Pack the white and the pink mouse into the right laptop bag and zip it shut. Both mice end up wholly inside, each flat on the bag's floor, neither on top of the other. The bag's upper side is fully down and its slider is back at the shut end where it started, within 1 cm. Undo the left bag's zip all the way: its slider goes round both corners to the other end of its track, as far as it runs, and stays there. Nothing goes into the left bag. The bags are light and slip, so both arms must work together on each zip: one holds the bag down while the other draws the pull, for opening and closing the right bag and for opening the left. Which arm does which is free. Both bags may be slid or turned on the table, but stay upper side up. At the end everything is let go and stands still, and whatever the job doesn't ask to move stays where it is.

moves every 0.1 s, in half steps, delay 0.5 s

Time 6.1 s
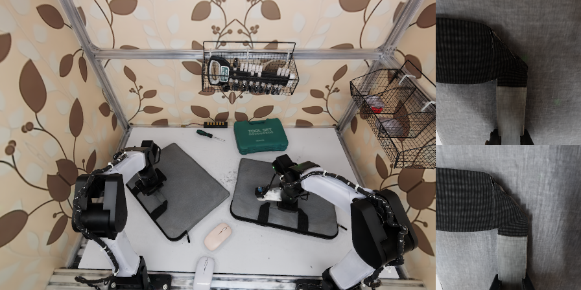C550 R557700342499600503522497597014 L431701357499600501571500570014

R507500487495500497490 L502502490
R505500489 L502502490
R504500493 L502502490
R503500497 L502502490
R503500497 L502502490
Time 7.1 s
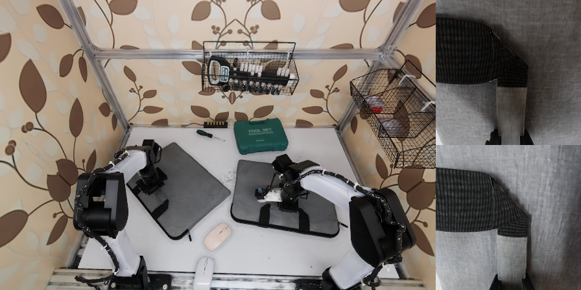C550 R557700341500600500518500598014 L432701358500600500570500571014

L500502492
L500502492
L500502492
L499502494
L499502494
L499502494
L499502496
R500498500500502500537 L499500496498500500537
R500496500500500500537 L499498496500500500537
R502474502507502504527 L506470501504506501528
R500450510516502510500 L516442522512512501500
R529442507534508520500 L560432532520532500500
R561442501547514527500 L598424555533550499500
R595466486543518526500 L629436572546560496500
R602484486538516523500 L641448583550562495500
R602496492531510519500 L644456589553562491500
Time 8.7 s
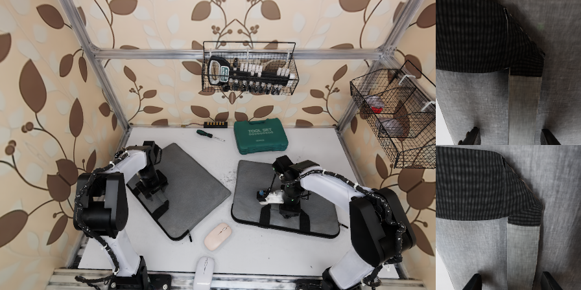C550 R560699339504600497520502598050 L433700352501600492572506570050

R602498492529506519500 L650460601556562488500
R602496494525504516500 L655464606556562488500
R599496496526500514500 L658470607554562487500
R593506496515498518500 L661470606552562487500
R587518495505496522500 L665466604553564485500
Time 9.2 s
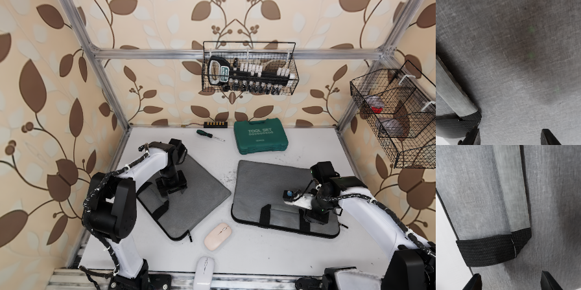C550 R583692331498599516542487590050 L457694352500600496593501536050

R569524501497494524500 L669462605553564483500
R559518513499492522500 L672458602553566481500
R538506521505490515500 L675458598554566479500
R526502522510490510500 L678458595552566479500
R509498523513490507500 L678472593550568478500
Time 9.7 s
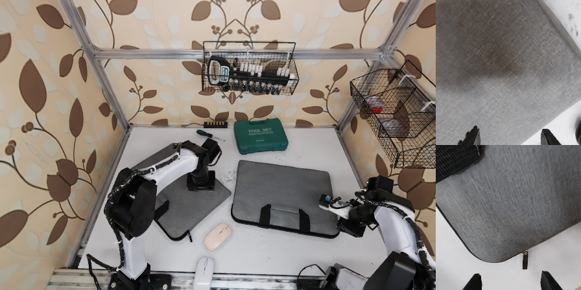C550 R607694323493598517559490580050 L485694358505600507600495493050

R503496523513492505500 L678488591550568478500
R503494525516492503500 L644506579544556479500
R502494527516494502500 L613514570540542478500
R502494527516494502500 L580508565534524477500
R502494527516494502500 L566514562530514476500
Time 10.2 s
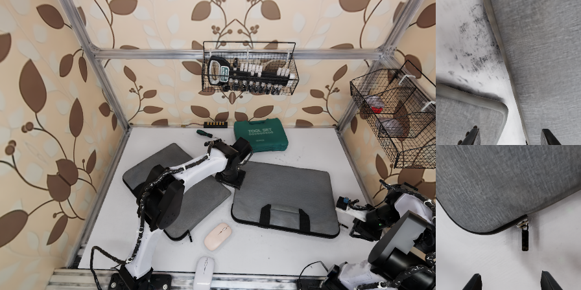C550 R615698321482598508561504579050 L515696366515598516586495450050

R505496526514494501500 L538542539517506487500
R506496520513496499500 L515572518507504497500
R507498514508498500500 L491600496496502509500
R505500507 L474624480485502519500
L463640471480502524500
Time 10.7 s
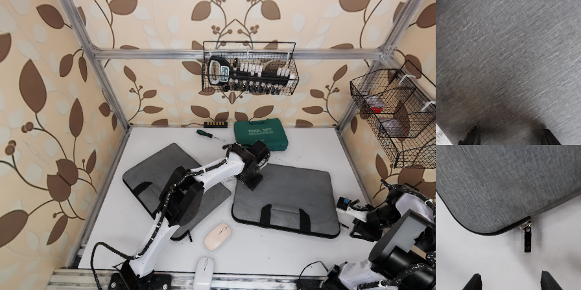C550 R615698321480598509559504580050 L529702371523595520571498429050

L455654463477502530500
L454658459475502531500
L452658459475502531500
L452658459475502531500
L452656459475502531500
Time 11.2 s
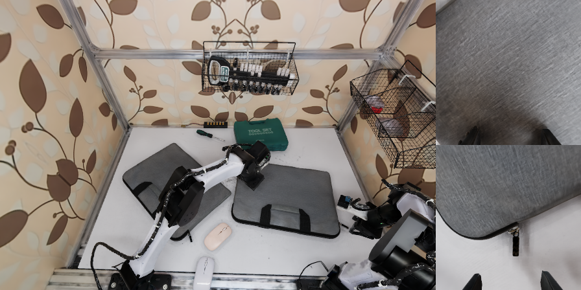C550 R615697324480597515558500582050 L530702372525594522570498429050

L454654459475502529500
L453652461477502530500
L453652461477502530500
L454654459477502530500
L452656459475502531500
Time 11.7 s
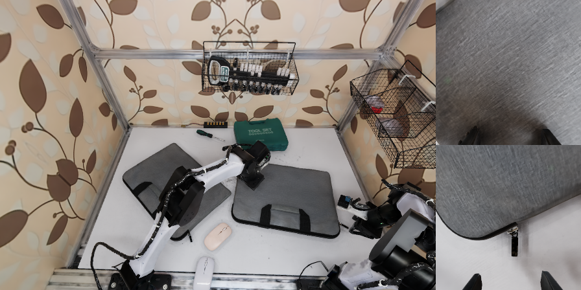C550 R615697324480597515558500582050 L530703372525595521570498429050

L452656459475502531500
R497510505498502500489 L432650438465500539500
R495518513498502500489 L410640414457500546500
R494538517498502500494 L404650409454500549500
R492552519 L399660404451500553500
R492556510 L394666398449500554500
R491552502 L387674393446500558500
R496538501 L380680387443500561500
R496528501 L375686382441500563500
R494520499 L375686382441500563500
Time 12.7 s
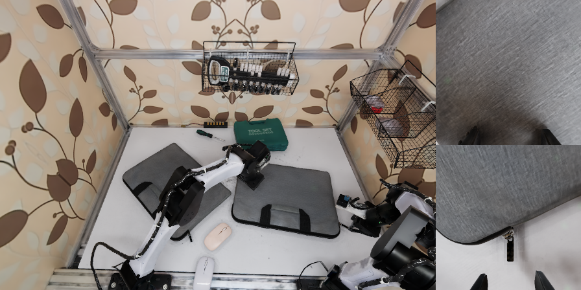C550 R616701326480597514558500581040 L530702372525595521570497429050

R491514496 L375682382441500563500
R489512493 L377678382443500563500
R487512493 L377676382443502561500
R488512491 L377674382443502561500
R489510493 L377676382443500561500
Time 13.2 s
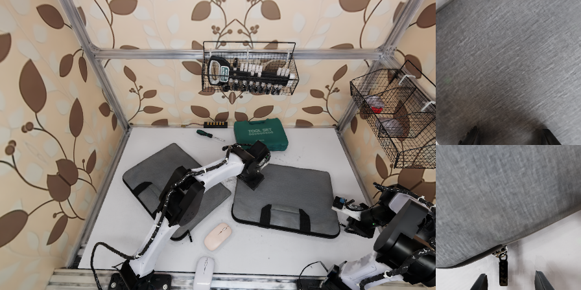C550 R616706327480597515559499581040 L530703372525595521570497429050

R495506497 L377678382443500563500
L377678382443500563500
L377676382443502563500
L377674382443502561500
L376674384443500561500
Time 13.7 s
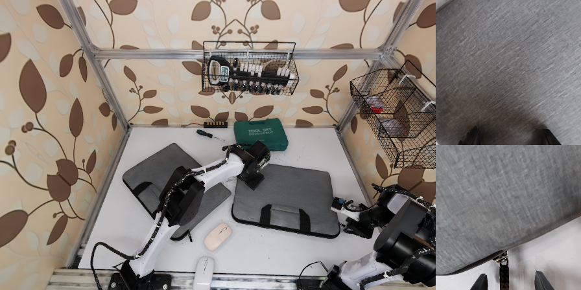C550 R615708327480597514559500581040 L530703372525595521570497429050

L377674382443500561500
R500500498500500500461 L377676382443502563500
R500498498500500500461 L377676382443502563500
R498498500500500500485 L377676382443500563500
R500498502502500498494 L377674382443502561500
R503500497502500498494 L376672384443502561500
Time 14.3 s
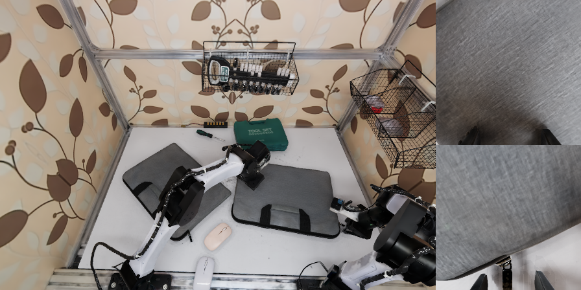C550 R615708327480597514559500581040 L530703372525595521570497429050

R504500491502502498494 L377674382443502561500
R505504479502506500494 L377676382443502563500
R507506467502508500494 L377676382443502563500
R506508454500512502494 L377676382443502563500
R507508450500516500494 L377672382443502561500
R501508449498520500494 L376672384443502561500
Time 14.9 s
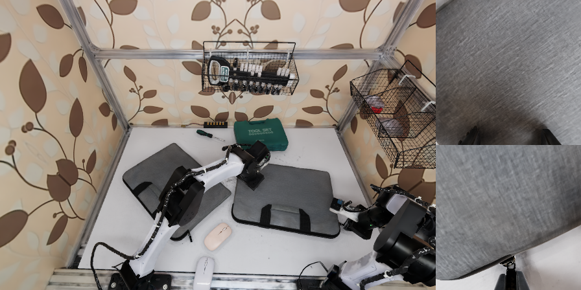C550 R614708327480597514559500581007 L530703372525595521570497429050

R495508450498522500494 L376674384443502561500
R488508454498526498494 L377678382443502563500
R480508461498528500494 L377676382443502563500
R475508466496530499494 L377674382443502561500
R472508471498530500494 L379672383443502561500
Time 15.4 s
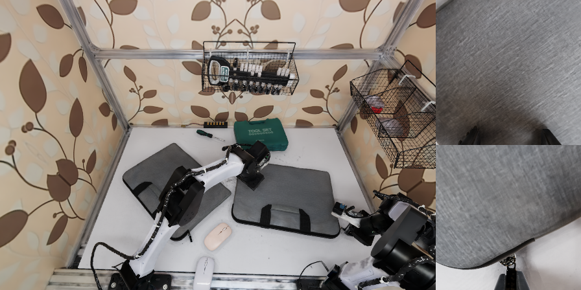C550 R614708320480597517565500576008 L530703372525595521570497429050

R464508476498532500494 L381674383443502561500
R460508479498532500494 L381676383443502561500
R456508484498532500494 L383674384444502559500
R454508488500532502494 L384672384444502559500
R454508494499534504494 L385674382444502559500
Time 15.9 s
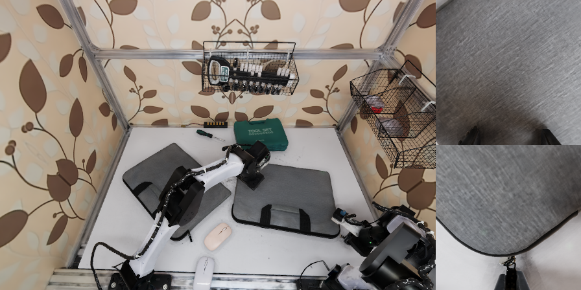C550 R610708314484597521578499563008 L530703372525595521570497429050

R455506498501536504494 L387672383444502559500
R456506503501538504494 L389672383444502557500
R457506509503540503494 L389672383444504557500
R451506510503540503494 L389672383444504557500
R446506513503540503494 L389672383444504557500
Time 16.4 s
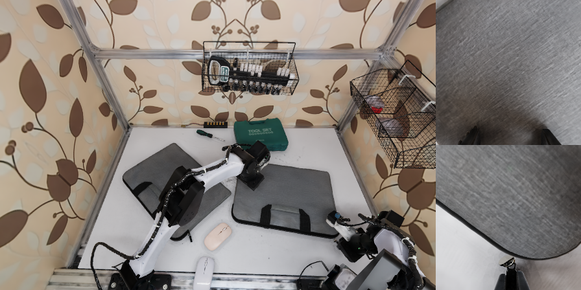C550 R602708310490597522588499547007 L530703372525595521570497429050

R440504513503538503494 L389674383444504557500
R435504514503540503494 L389674383444504557500
R431506513503540503494 L389676383444504557500
R431506513503540503494 L389676383444504557500
R429506515503540503494 L391674383444502557500
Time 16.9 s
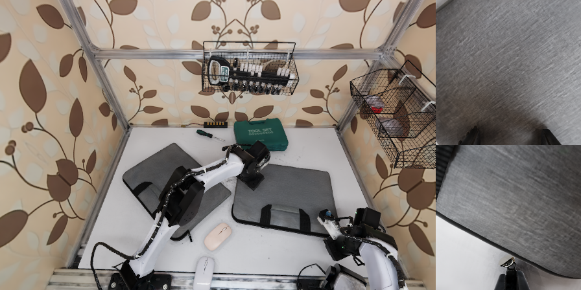C550 R591708311493597524595499531007 L530703372525595521570497429050

R422506518503540503494 L390674385444502557500
R416504520503538503494 L392670386444502557500
R411504521504536501494 L394666388447502556500
R409504523506532501494 L399662393449502554500
R406504524506528501494 L402658396449502552500
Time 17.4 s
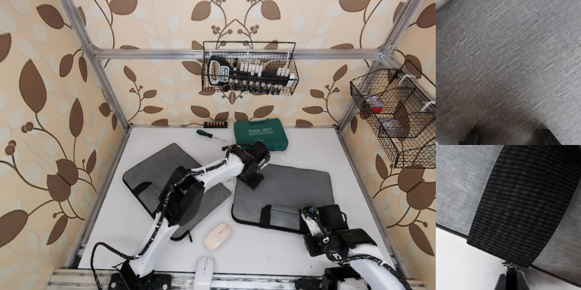C550 R575708313495596527598499521007 L530703371525595520570497429050

R405504524505524503494 L406656399452502551500
R400504525505520503494 L407654401452502549500
R398504524507516504494 L409656404452502549500
R396504526507512504494 L411658404452502549500
R398504524510510502494 L411658404452502549500
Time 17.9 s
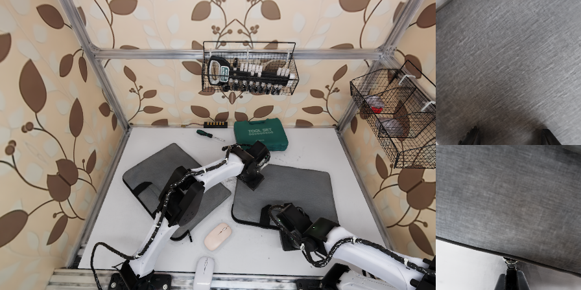C550 R556708317499596527600499507007 L530703371525595520570497429050

R405508522508508500494 L413658405452502549500
R420508519508506500494 L413658405452502549500
R437508515508504500494 L413658405452502549500
R462508512507504497494 L430628427463502539500
R475510511505504497494 L450598448473502529500
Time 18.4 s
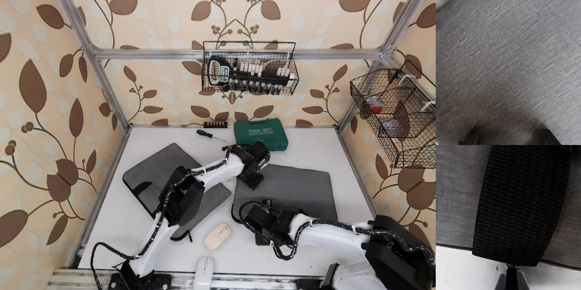C550 R536708320501596528600499499007 L530703371525595520570497429050

R486510509 L450600448473502529500
R494510509 L448602447473502531500
R498510508 L448604447473502531500
R498510508 L449604446473502531500
R498510508 L447606445473502531500
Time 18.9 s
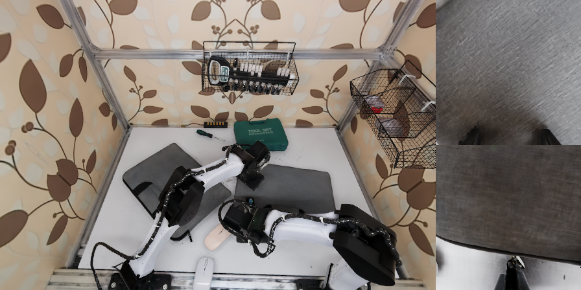C550 R523708322501596529600500497008 L530703371525595520570497429050

R498510508 L447606445473502531500
R498510508 L448604447473502531500
R500510508 L448604447473502531500
R499502504502500498540 L448604447473502531524
R500496500500500500540 L447606445473502531524
R500464490500500500540 L462586451476502523514
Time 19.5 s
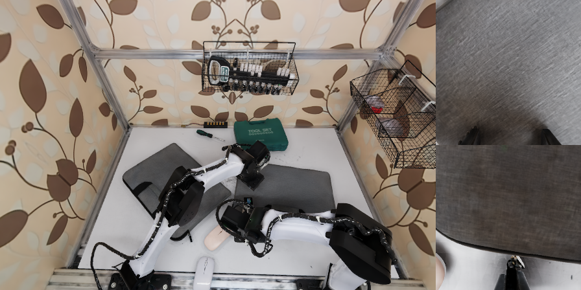C550 R522708322501596530600500497008 L530703371525595520570497429050

R498428481502500502517 L479564456482504518500
R523394491507504504510 L495518474490504508500
R545370508513508505500 L508476490498504500500
R594400529518512502500 L497450467500498498500
R634440544519514496500 L489424450505492495500
R662476555521514490500 L476426431512486492500
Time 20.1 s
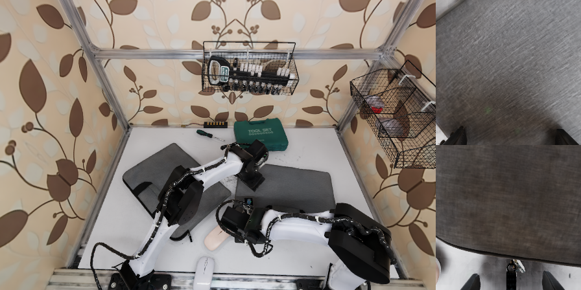C550 R524707320504596528600497497060 L528702372524595521571498430074

R666490553521508488500 L475430429520480486500
R650488554523504491500 L478432434530474478500
R637486557526500492500 L484434441537470471500
R611488555524496493500 L492432443542466466500
R593492551522492493500 L495434441543464464500
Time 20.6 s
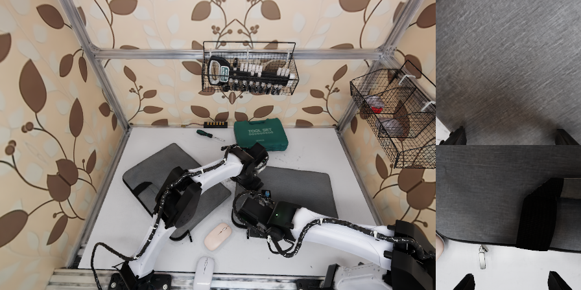C550 R541692322502594534599502488062 L522701359515598510571496430074

R564502545519488496500 L497436440541460462500
R546512541519488498500 L494440437541458462500
R519518535516488500500 L492444433539458462500
R503516533516488502500 L489446428537456461500
R493508533516490502500 L486450423533454462500
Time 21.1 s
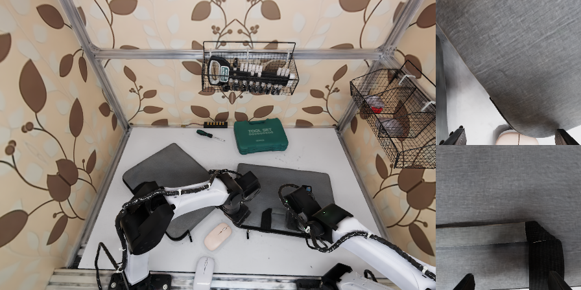C550 R571694329511591540597499477062 L505699330508599515577504436074

R495502532514494501500 L481454418531452464500
R496500526512496501500 L475460410526450465500
R498498520510498500500 L468464405524450464500
R500498516508498502500 L467482411522448464500
R501498515508498500500 L470498415520448464500
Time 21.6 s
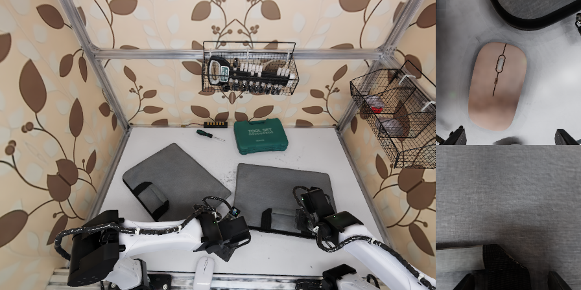C550 R577699331510590543598498480062 L493696306508595530585510448074

R501498515506498499500 L480514434516450465500
R501498513506498499500 L492526445512454466500
R501498513 L508520465508460465500
R502498511 L520512474503470466500
R502498511 L533502483499478467500
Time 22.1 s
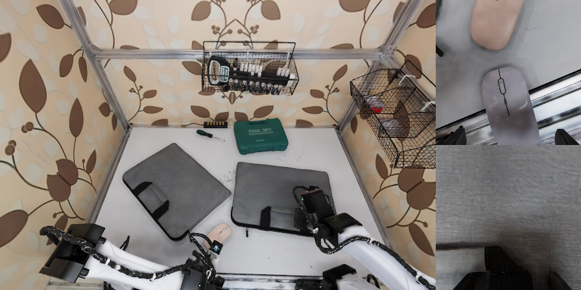C550 R576700333509588546598499481062 L481695282506590543591513461074

R502498509 L535496489498486471500
R503498507 L537494492498490473500
R501498504 L537494492497494475500
L536494494497496477500
L536494494497496477500
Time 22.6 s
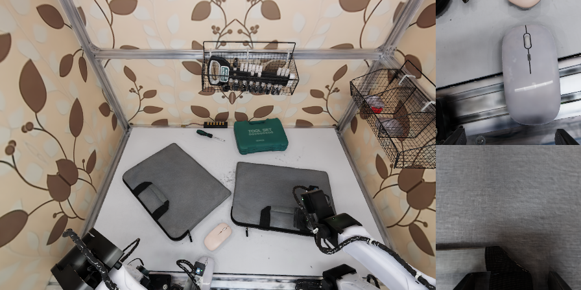C550 R576700333509587548598500482062 L475700274501586551597512478074

L534494493497498479500
L530496492496498483500
L524496493495498487500
L516496493496500491500
L510496494497500495500
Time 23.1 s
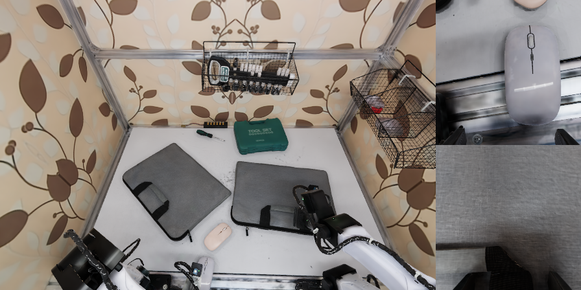C550 R576700334509587549598500482062 L476700274503585552598508481074

L505498497
L502498498
hold
hold
hold
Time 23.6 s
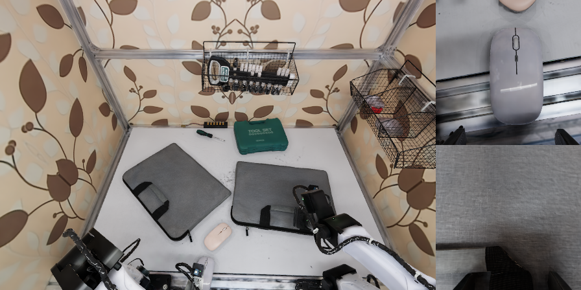C550 R576700334509587549598500482062 L479700273509586551598501482074

hold
hold
R502498500500502500460 L502504500
R502498500500502500460 L506506501
R502498500500500500460 L508514508
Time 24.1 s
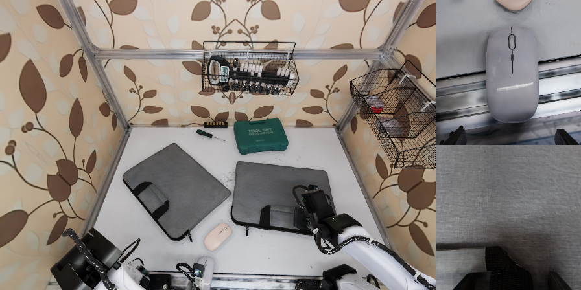C550 R576700334509587549598500482062 L480700273510586550598500482074

R502498498500500500465 L510524512
R502486500494496501465 L508532518
R502476502487492501465 L505540526
R501460504479492503490 L500542529503504505500
R497446505474492505490 L500540527
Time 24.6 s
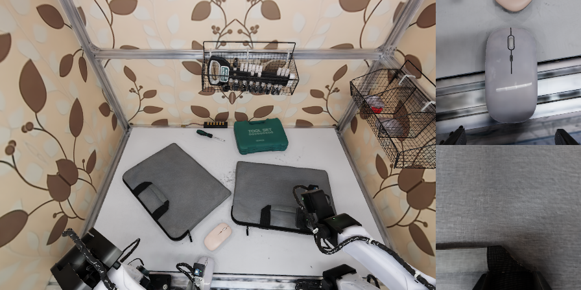C550 R576700334509587549598500482036 L480700273509586550598499483074

R497440505468492505490 L502532521
R495436503466492505490 L502526519503504503500
R497432505464492506490 L500520516
R497432505462494506490 L497518514503504503500
R498432508461494508490 L493518513503504505500
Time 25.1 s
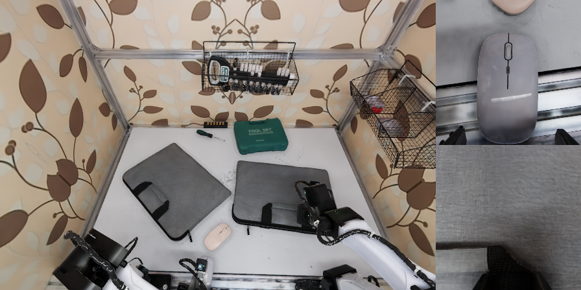C550 R577695336508590542598500482036 L482705277508586550599499485074

R498434508461494508490 L492516510503504505500
R499440506463494508490 L492514508503504505500
R497444503466494507490 L492512508503504505500
R498452500468494507490 L490512508503504505500
R497458497472494508490 L490512508505504505500
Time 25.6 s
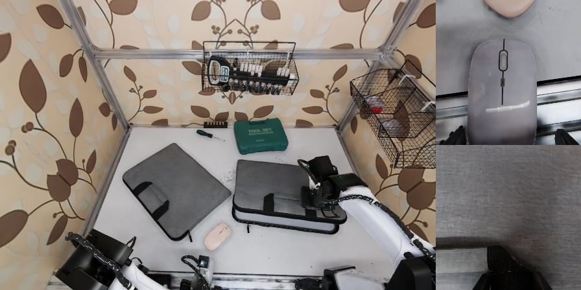C550 R578682342505597522598499483036 L483707279509587549599498484074

R496472489478494505490 L488512508505504505500
R494482482485496505490 L490508506
R493488478490496506490 L495506503
R492490480493496505490
R493490484495496505490
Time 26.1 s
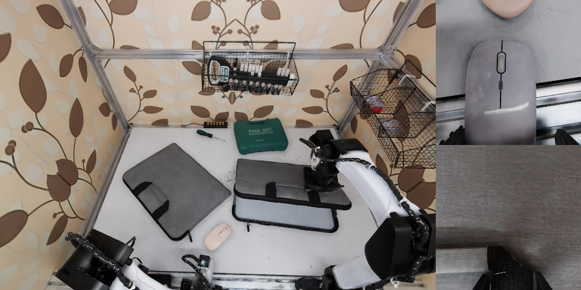C550 R579672348503600505599498483036 L483707280510587549599498483074

R493490484495494505490
R493490486495496505490
R494492488495496503490
R495494493
R495498497
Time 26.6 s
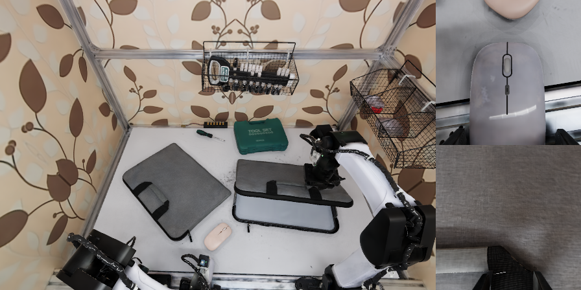C550 R579671347502600501599498483036 L482708281509586550598500482074

R496500499
R496500501
R496500501
R496500501
R496500501
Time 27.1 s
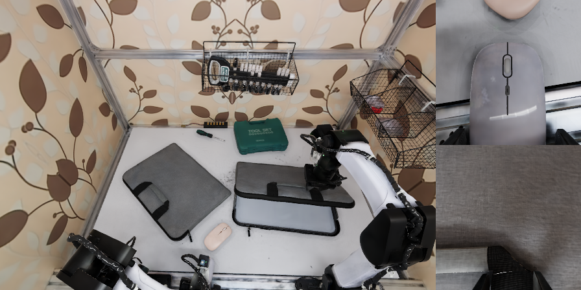C550 R579670346502600498599498485036 L482708281509586551598500482074

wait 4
L500498500498498500495
L500498500500498500495
L500498500500500500493
L500498498500500500493
L500498500500500500493
L500498500500500500493
L500484500500500500493
L500470500500500500493
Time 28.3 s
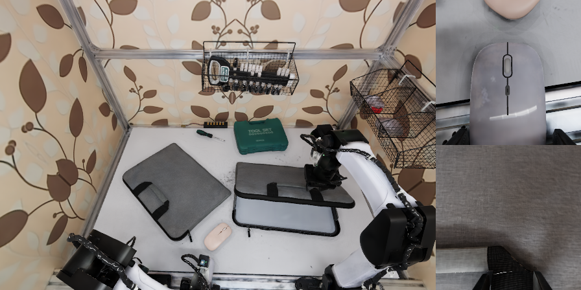C550 R579670345501600498599498486036 L482708281509586551598500482068

L517442508502502498493
L538416515505502495495
L578428536514508491495
L602454558526514492506
L619480572535518491500
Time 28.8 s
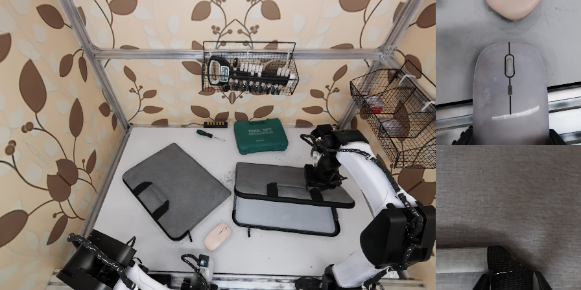C550 R579670345501600498599498486036 L481708281507586551598502482057

L638490572537522490500
L654484571536524484500
L667476570538524478500
L668474572538524476500
L668474572540524476500
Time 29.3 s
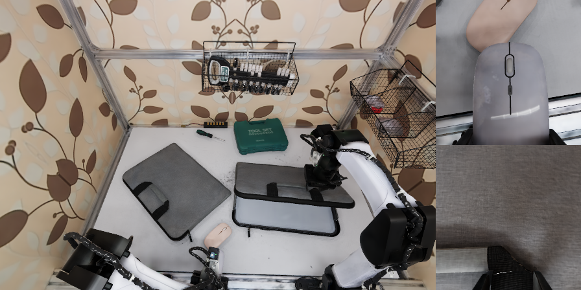C550 R579670345501600498599498486036 L494699288510581557598501481057

L666472572540524476500
L670468573541524474500
L667462570541522474500
L663458569539520472500
L642456560535516473500
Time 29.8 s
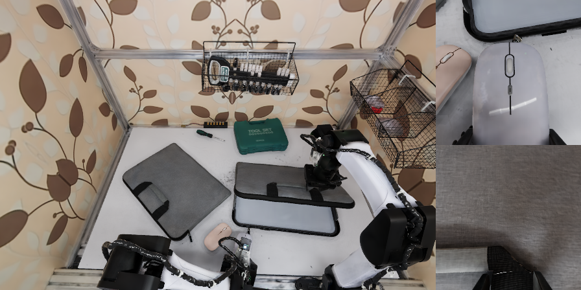C550 R578670345501600497599499486036 L518702301521568570595503469057

L624454552530514474500
L596452538524510477500
L576452527519508478500
L553456518513504478500
L538462513510502482500
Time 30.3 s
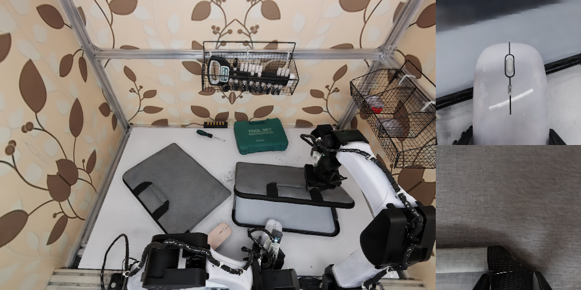C550 R578670345501600497599499486036 L544704314534552578590506457057

L528466510506500483500
L526468510506498483500
L525470510504498482500
L525470510504498482500
L523472509503498484500
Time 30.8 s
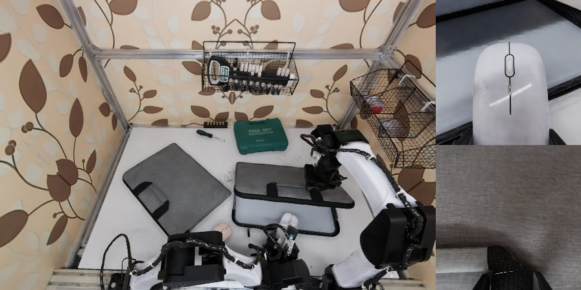C550 R578670345501600498599499486036 L554702318541544580587507452057

L515480505503498488500
L510488502502500492500
L504498499
hold
L498504500
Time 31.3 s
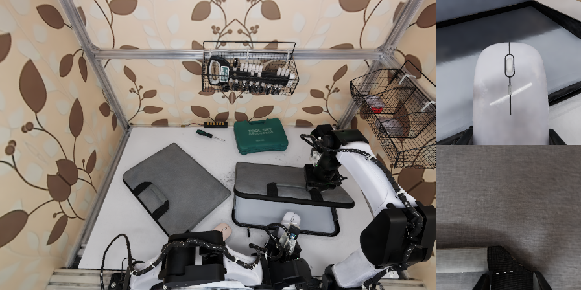C550 R578670345501600498599499486036 L556700319542541581588504452057

L496504499
L496504499
L496504499
L496504499
L496504499
